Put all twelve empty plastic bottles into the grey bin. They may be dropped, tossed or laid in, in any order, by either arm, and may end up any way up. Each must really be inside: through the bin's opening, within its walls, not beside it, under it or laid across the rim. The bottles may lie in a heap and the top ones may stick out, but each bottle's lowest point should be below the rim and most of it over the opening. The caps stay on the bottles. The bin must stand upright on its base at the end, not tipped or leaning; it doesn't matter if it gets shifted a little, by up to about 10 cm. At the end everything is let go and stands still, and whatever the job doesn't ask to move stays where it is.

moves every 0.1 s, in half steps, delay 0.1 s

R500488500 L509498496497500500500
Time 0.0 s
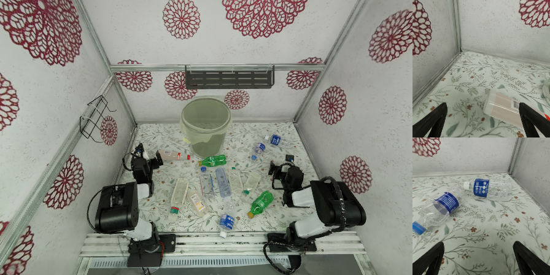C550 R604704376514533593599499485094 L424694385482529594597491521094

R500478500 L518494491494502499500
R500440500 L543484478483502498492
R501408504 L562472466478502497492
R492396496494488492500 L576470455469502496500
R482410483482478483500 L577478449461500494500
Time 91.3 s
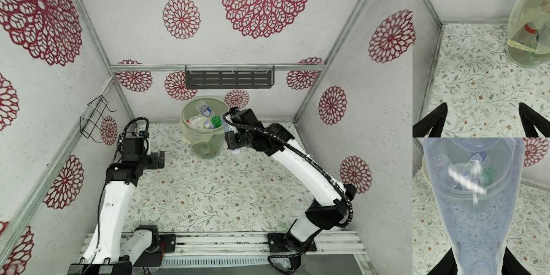C550 R528637373475566570594501533051 L443660357500573568600501499093

R450334646581470521490
R442368649576470521490
R441388645574468519490
R440418623567470519490
R439438606563472520490
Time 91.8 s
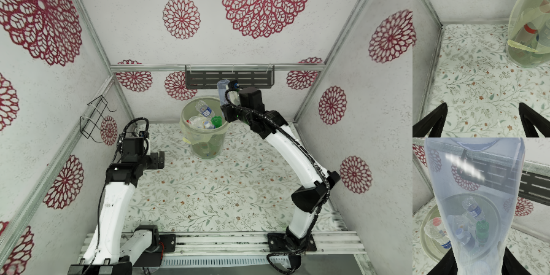C550 R522623406461534586590494543051 L443660357500573568600501499093

R445460574553478517490
R451484555545482516490
R461492534534486512490
R470488523531490512490
R478464511528492511490
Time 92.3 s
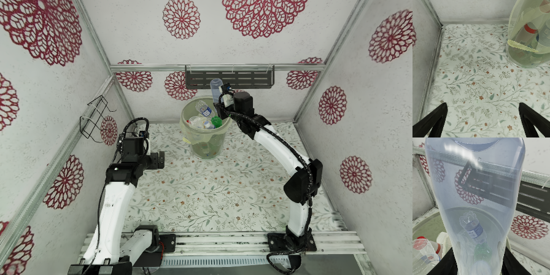C550 R516631418455522586587492548051 L443660357500573568600501499094

R485448504526492511490
R487438500523492510540
R489442498520494507540
R490448497518494507536
R490452497518494507505
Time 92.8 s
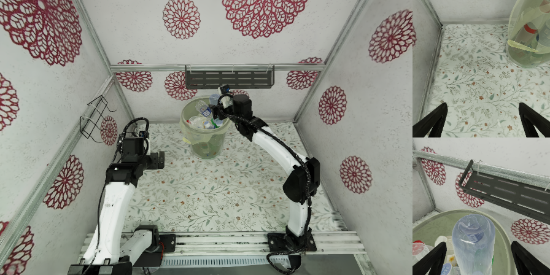C550 R515631419453518587587491549090 L443660357500573568600501499094

R492454496515494506500
R495464496511496504500
R498474497507498502500
R500482497
R508476484
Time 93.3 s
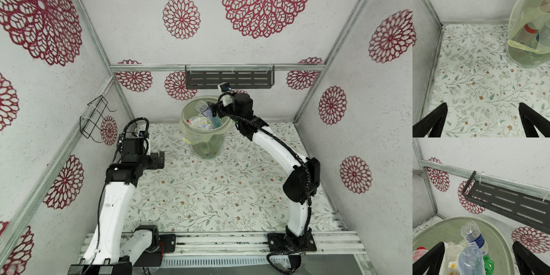C550 R514626419451511586586490550093 L443660357500573568600501499094

R517468470
R537436430497500500500
R559404388493500498500
R561412364477498492500
R551442359460496487500
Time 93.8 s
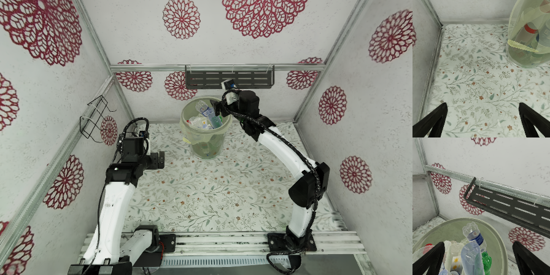C550 R520613408451510586586490550093 L443660357500573568600501499094

R525514386439494479500
R504584409421494472500
R491624432421494472500
R488646451426496471500
R495632466442498476500
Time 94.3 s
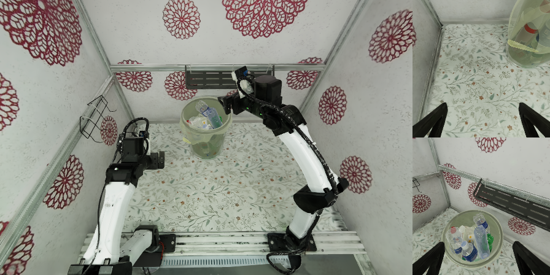C550 R523604393449529581583495555093 L443660357500573568600501499094

R501594474458500484500
R502558476473502490500
R498536481482502496500
R498530487486502498500
R496530488488500497500
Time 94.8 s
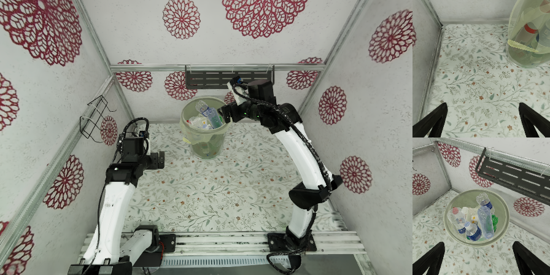C550 R523615391451546574583499556093 L443660357500573568600501499094

R496526491489500496500
R498522494492500496500
R499516498493500498500
R500510503
R500506503
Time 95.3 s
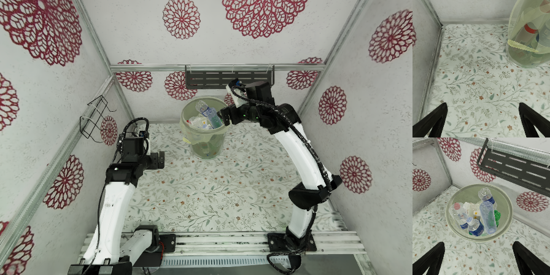C550 R522618389452550572583500556093 L443660357500573568600501499094

hold
R501494502
R501494502
R500492500
R501494502
R501494502
R501494502
R500494500
R500496500
hold
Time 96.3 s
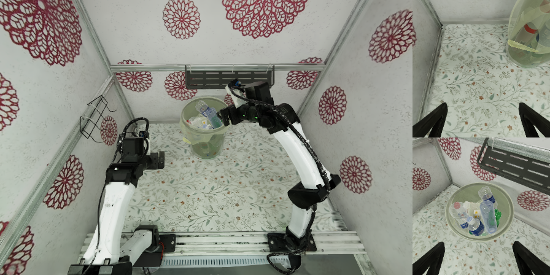C550 R522619389452550572583500556093 L443660357500573568600501499094

hold
hold
hold
hold
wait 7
R500496500
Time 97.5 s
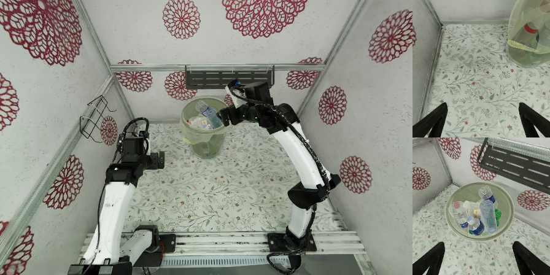C550 R522619389452551571583500556093 L443660357500573568600501499094

done
